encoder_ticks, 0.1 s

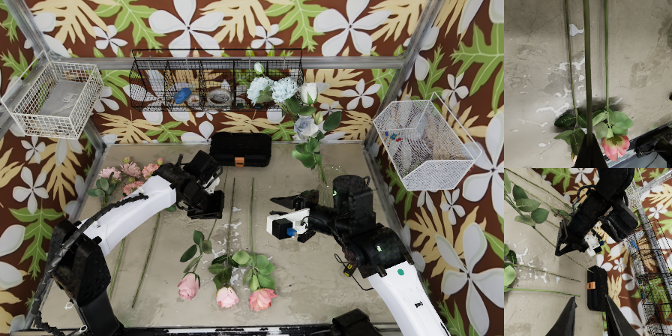R joints 18 52 61 -36 -36 -73, 233 -118 336, 49 79 -38, 65 -4 76, 30. L joints -36 105 92 -59 15 -34, 314 33 157, 9 -37 -92, -7 -93 36, 1. Camera -97 -56 899, 62 -1 -78, -2 -100 0
2255,2642,2746,1638,1642,1216,30,1644,3242,3090,1380,2217,1659,1

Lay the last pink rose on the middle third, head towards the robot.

2085,2577,2704,1644,1527,1349,30,1618,3306,3008,1509,1993,1631,0
